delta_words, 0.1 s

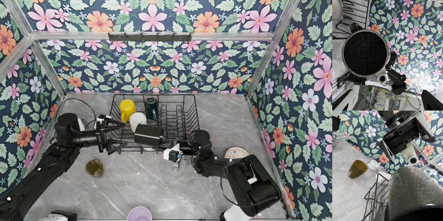R -40 692 381, -100 -2 6, 5 -71 70, 8. L -157 620 389, 97 12 21, 7 -97 23, 93. Camera 900, 1 78 63, 100 -1 0

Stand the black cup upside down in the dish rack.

R right 5 up 15 away 2 tipaway 8 tipleft 3 close 8 L right 5 down 13 near 4 tipnear 3 cw 2
